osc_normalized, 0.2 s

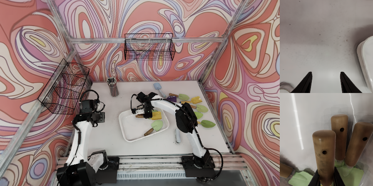R 313 16 55, -1 8 -100, 100 0 -1, 22. L 257 340 163, 48 2 -88, 4 -100 0, 50. Camera -122 64 892, 63 0 -78, -1 -100 -1

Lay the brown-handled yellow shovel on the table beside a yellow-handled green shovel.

[-0.056, -0.193, 0.184, -0.007, 0.009, -0.087, 1.00, 0.000, 0.000, 0.000, 0.000, 0.000, 0.000, -0.07]
